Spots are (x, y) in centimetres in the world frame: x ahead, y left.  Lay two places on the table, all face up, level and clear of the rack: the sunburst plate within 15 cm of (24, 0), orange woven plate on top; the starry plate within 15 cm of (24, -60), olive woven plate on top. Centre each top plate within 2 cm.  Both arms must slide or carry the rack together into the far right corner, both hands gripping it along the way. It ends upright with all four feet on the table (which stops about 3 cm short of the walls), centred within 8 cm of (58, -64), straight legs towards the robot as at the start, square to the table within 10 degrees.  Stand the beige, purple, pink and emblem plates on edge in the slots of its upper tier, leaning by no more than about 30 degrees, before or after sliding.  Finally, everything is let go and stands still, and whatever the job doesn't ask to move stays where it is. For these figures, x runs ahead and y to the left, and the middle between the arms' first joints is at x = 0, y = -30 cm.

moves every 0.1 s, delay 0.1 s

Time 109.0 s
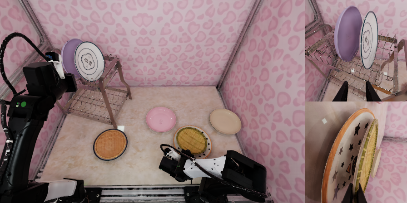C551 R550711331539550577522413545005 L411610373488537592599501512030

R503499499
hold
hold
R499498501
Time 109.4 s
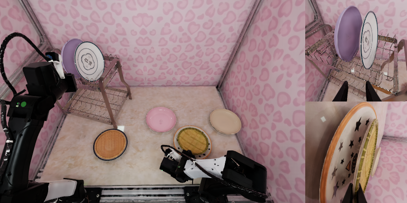C551 R551711330540549577520413545005 L411610373488537592599501512030

R498499501
R498499501
hold
hold
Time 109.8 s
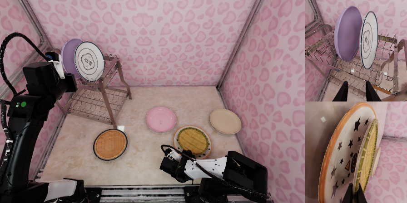C551 R551711330540549577520413545005 L411610373488537592599501512030

hold
hold
hold
R499499501500500500514
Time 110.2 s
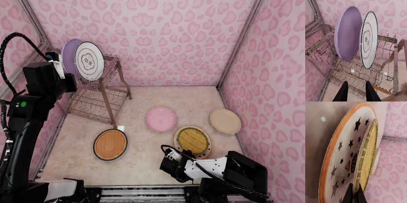C551 R551711330540549577520413545005 L411610373488537592599501512030

R499498502499500500508
R500497502500501500519
R501495502500501500511
R502495499500502501508
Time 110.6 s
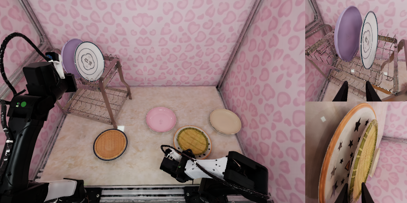C551 R551711331540549577519413545025 L411610373488537592599501512030

R504495496500503501500
R503494491500504500500
R503493486499504500500
R498489482499503499500
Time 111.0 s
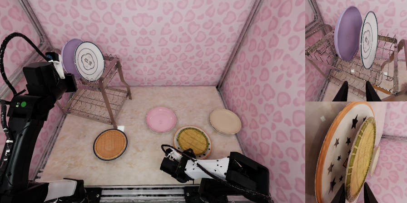C551 R551709329540549577520413544026 L411610373488537592599501512030

R499487479499503499500
R497483478498503498500
R498479478497504498500
R501478480497504498500
